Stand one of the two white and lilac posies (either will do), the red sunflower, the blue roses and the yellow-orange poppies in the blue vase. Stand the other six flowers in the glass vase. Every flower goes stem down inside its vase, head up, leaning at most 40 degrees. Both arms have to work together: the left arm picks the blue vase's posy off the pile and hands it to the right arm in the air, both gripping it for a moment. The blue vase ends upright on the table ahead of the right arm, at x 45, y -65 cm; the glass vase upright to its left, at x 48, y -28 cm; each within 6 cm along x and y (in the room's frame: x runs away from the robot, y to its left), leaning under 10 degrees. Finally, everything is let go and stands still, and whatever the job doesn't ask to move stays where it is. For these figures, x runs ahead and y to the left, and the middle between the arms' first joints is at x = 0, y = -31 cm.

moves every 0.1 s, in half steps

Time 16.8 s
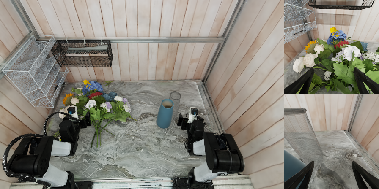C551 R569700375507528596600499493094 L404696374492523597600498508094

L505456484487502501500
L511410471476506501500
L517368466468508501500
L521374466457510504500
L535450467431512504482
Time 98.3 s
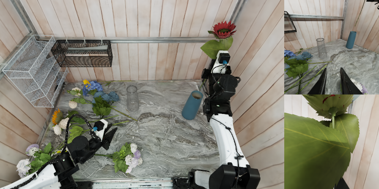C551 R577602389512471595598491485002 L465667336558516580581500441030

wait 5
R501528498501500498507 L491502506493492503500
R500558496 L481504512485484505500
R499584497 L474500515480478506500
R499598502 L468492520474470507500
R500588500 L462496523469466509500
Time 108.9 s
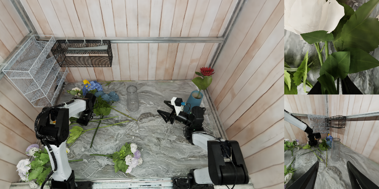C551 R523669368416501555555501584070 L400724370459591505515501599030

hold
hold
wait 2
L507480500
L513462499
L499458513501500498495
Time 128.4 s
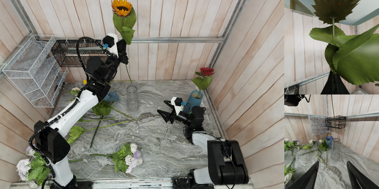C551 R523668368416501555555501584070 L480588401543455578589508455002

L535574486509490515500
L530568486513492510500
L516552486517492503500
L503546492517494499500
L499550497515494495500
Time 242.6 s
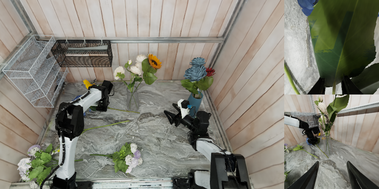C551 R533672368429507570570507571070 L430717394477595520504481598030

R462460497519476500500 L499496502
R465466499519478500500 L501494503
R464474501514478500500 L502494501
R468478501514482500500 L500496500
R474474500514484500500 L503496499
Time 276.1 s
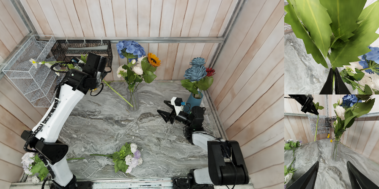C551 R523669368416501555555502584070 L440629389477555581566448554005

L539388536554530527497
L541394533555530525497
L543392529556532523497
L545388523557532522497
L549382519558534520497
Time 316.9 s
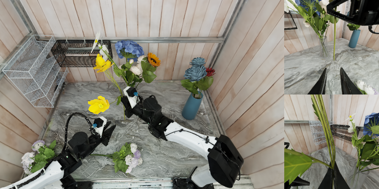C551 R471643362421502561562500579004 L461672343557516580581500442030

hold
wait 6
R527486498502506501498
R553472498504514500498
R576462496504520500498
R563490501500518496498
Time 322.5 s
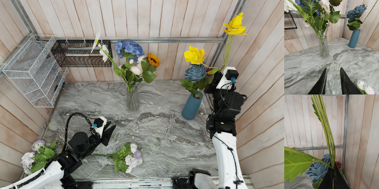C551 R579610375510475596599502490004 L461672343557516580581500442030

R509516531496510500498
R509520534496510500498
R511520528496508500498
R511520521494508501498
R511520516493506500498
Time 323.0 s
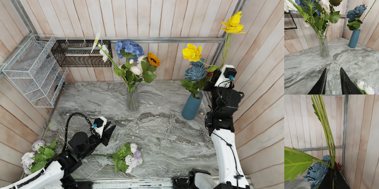C551 R579610378512475596599502488004 L461672343557516580581500442030

R509520515493506500498
R507520516493504500498
R507522516493504500498
R505520515493504500498
R504516509
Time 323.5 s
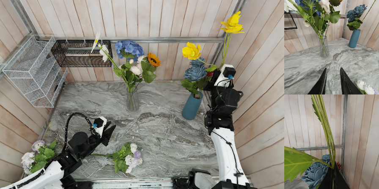C551 R580612379514476596599501486004 L461673343557516580581500442030

R501510506
R501506503
R501506503
R501506503
R499506502
R499504502
R500504500
hold
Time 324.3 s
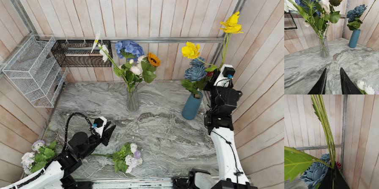C551 R580612380515477596599501485004 L461673343557516580581500442030

hold
hold
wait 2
R501530503501500498507 L499504494497508508500
R500558504504500498500 L496506488495516516500
R499578506 L495508485492520521500
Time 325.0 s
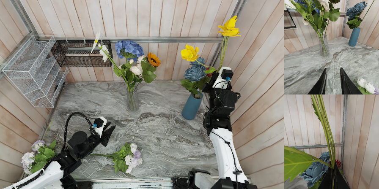C551 R580616380515478596599501485004 L461674343558518579581501441030

R498582511 L498504477490528527500
R497566512509500496500 L502502471487534532500
R496560514511500497500 L501508465485538535500
R496562514511500497500 L499516460483542539500
R499560516506498501500 L499522457480544539500
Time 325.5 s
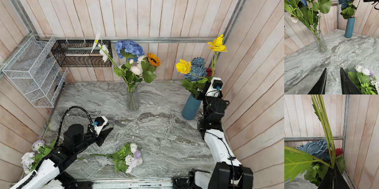C551 R580637385514482597599500486004 L458674340565536567569511428030

R504560517503500507500 L498524454479544541500
R506558518497498512500 L497526451477544540500
R506564520492496516500 L497528448477544540500
R508572521488496519500 L492528448476544539500
R504580524485496521500 L491526447476544539500
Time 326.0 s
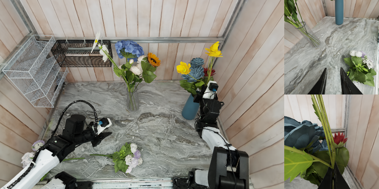C551 R580651390514491599599506486004 L458678336566559547547517414030

R507584523483496523500 L488518448479542537500
R506578520485496521500 L488518448479538534500
R505562515487496518500 L489516450481532526500
R503536507493496512500 L487516452480532528500
R500516500497496508500 L486516451478534531500
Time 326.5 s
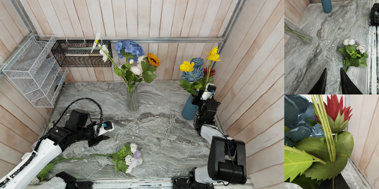C551 R581662394514502599598513486004 L456681331560574530527517405030

R501508498501496506500 L487512449476538535500
R499508497 L483514447475538536500
R499508497 L483512452480528528500
R498508499 L479514451480526528500
R498508499 L478512453483524527500
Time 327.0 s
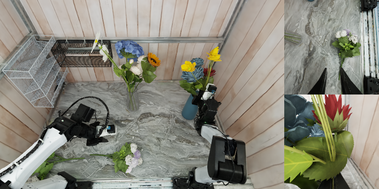C551 R582663394513502599598515487004 L455683327550586513507511401030

R499506497 L481508460483524527500
R499502497 L481508460482524529500
L479508458479524529500
L477508457479524529500
L478506460481518523500
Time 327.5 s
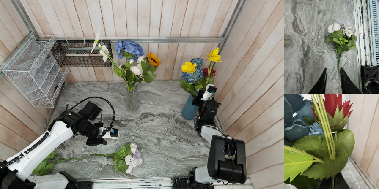C551 R581663394512502599598516488004 L454684324538592502492506400030

L477502465485512517500
L481498469488506511500
L485496472489504507500
L488496474489504507500
L488494474490502505500
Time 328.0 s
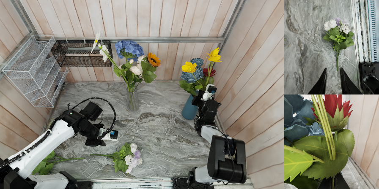C551 R581663394512501599598516488004 L453685323535594500489504401030

L490496478490502505500
L491498480491502504500
L494500487493502503500
L496502491
hold
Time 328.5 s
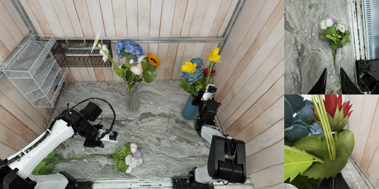C551 R581663394512501599598516488004 L451684320533594496488500401030

hold
hold
hold
R500500500500500500527 L521524497500498496535
R500500500500500500527 L538548493501498491535
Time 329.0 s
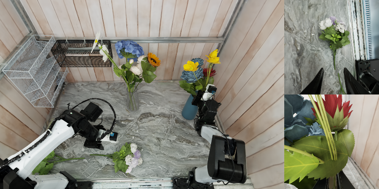C551 R581663394512501599598516488022 L453686320533594495487500401055

R500500500498500499515 L552570488497496489518
L541554495499494487500
L551548501501492484521
L557554503502492482521
L564570495499492483511
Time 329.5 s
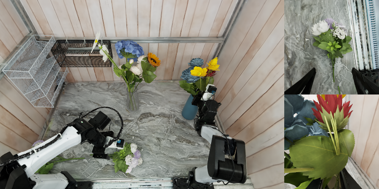C551 R581663394512501599598516488030 L460698316536593494486499401085

L552554497498492485500
R498500492500500500523 L552552504501492484500
R498500485500500500523 L558554506503492483500
R498502485500500500512 L547548501501494487500
R498500480500500500523 L541548502500494488500
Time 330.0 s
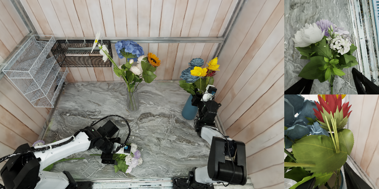C551 R581663393512501599598516488058 L468710314539592493486498401085

R498500477500500500522 L540544508503492488500
R497500475500500500517 L541554507502494489500
R495500473497500501507 L539560501501496491500
R493504458 L529538506503494492500
R490508440 L521516508503494492500
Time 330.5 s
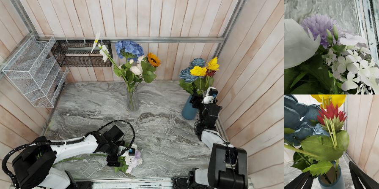C551 R581662387513500599598516487080 L473719314541591493487498401085

R488514422 L513502510504494493500
R489516415 L507502507503496495500
R494516435 L505502503502496497500
R484520438496494500500 L503504502
R475524437494488499500 L500504500
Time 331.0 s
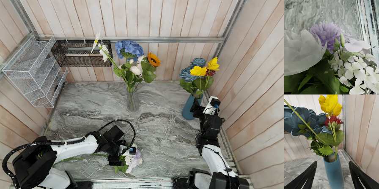C551 R578661372512498599598515489080 L475719315543590495489500401085

R459530437493478496500 L498504499
R448524444493468493500
R434528459492458490500
R425534465490450489500
R418538470490446486500
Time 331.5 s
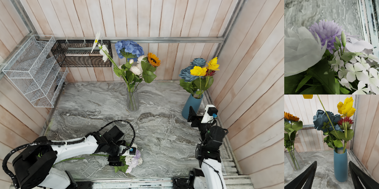C551 R570660362494495600599510506080 L475719315544590495490500401085

R414534468490444486500
R411530473491442487500
R411530477493442489500
R408532489494442491500
R404530499495442492500
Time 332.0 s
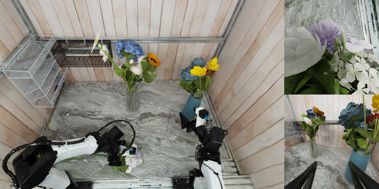C551 R553664357458500591591503542080 L475719315544590495490500401085

R401522511499444494495
R403506519505446496495
R431486516511462497495
R439472523515466498495
R441466522518468497500
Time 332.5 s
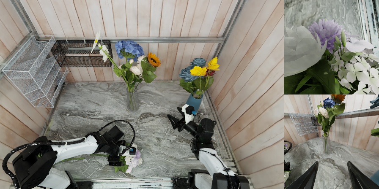C551 R537670362434504575575505566072 L475719315543590495490500401085

R440476528513466499500
R459482517510476499500
R467484512510480499500
R468486510509482501500
R465490514507480500500
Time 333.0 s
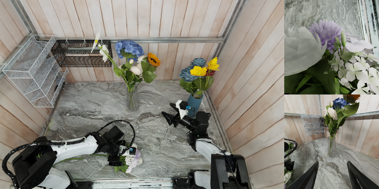C551 R529669365423502564564503577072 L475719315544590495490500401085

R471494513504484500500
R476494511504486500500
R478494510504488500500
R479496511503488499500
R480496509503488499500
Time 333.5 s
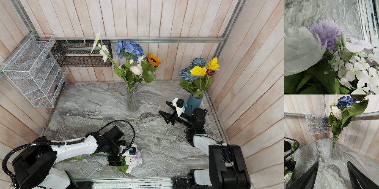C551 R525669367419501558558502581072 L475719315544590495490500401085

R480496509502488501500
R485498505500492500500
R491500504
R494498501
R496498502
R496498502
R496498502
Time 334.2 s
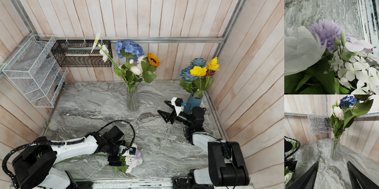C551 R523668368417501555555501583072 L475719315543590495490500401085

R496500502
R496504502
R499506502
R499506502
R500506500
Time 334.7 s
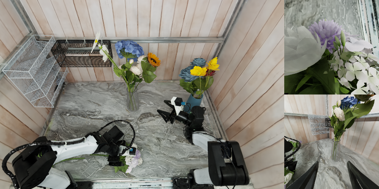C551 R523668368416501555555501584072 L475719315543590495490500401085

R500504500
hold
hold
hold
hold
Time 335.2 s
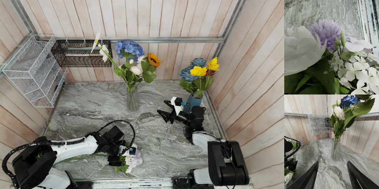C551 R523668368416501555555502584072 L475719315543590495490500401085

hold
L500500500500500500460
L500500500500500500460
L500500500500500500460
L499500502500500500460
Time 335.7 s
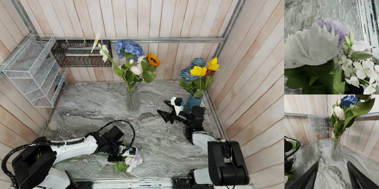C551 R523669368416501555555502584072 L475719315544589494490499401028

L499502502500500500464
L497508505502500501483
L492516509503498507489
L494516506501500506489
L495514504501500506489
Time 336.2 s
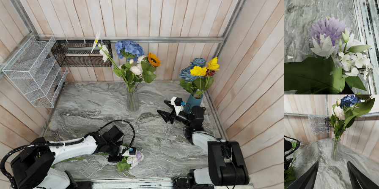C551 R523669368416501555555502584072 L476718314546589494489499401012

L492474514
L488436523
L485402531
L487376532
L490362524
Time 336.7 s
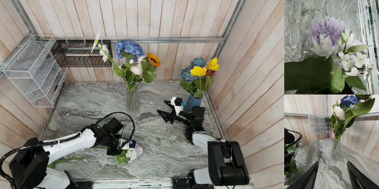C551 R523669368416501555555502584072 L474707321542591497490501400012

L486362515496502495490
L487402499493504496490
L490440486492504495490
L493468477492504495490
L500470481494502491490
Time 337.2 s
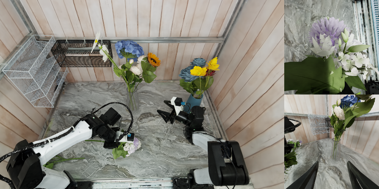C551 R523669368416501555555502584072 L471696324539592496490500401012

L506468487496502488490
L508468491497502489490
L510470492499500487490
L512474496499500490490
L508484498498500492490
